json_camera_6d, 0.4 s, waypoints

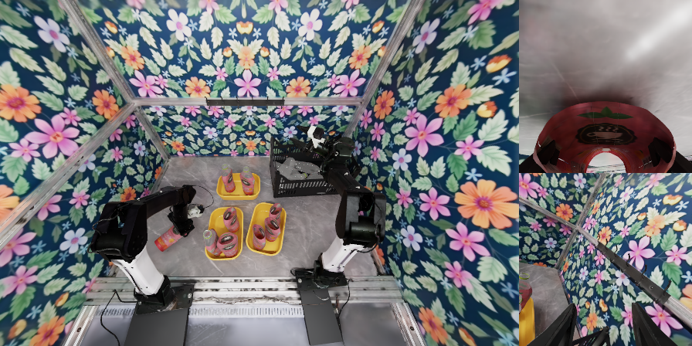R 151 -160 659, -85 -50 16, 52 -85 6, 52. L -380 271 784, -27 77 58, 71 56 -42, 79. Camera 803, 0 -63 -78
{"right": {"position": [0.151, -0.160, 0.659], "rotation": [-0.109, -0.134, -0.985, 0.517, -0.854, 0.059], "gripper": 0.052}, "left": {"position": [-0.380, 0.271, 0.784], "rotation": [0.650, -0.305, 0.696, 0.712, 0.564, -0.418], "gripper": 0.079}}

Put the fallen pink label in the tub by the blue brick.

{"right": {"position": [0.151, -0.160, 0.658], "rotation": [-0.109, -0.133, -0.985, 0.516, -0.855, 0.059], "gripper": 0.053}, "left": {"position": [-0.380, 0.273, 0.785], "rotation": [0.654, -0.299, 0.695, 0.709, 0.564, -0.423], "gripper": 0.065}}
